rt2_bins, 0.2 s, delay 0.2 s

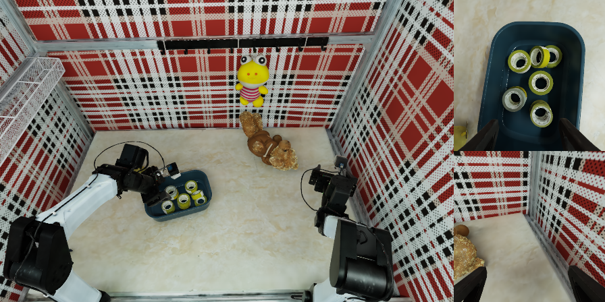R 414 -433 152, 91 -34 -24, -34 -94 4, 86. L 365 151 128, 31 -42 -85, -91 -39 -14, 64. Camera -101 -70 904, 63 1 -78, -1 -100 -1

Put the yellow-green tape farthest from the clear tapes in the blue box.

0 128 128 128 128 128 128 0 128 128 128 128 128 128 65
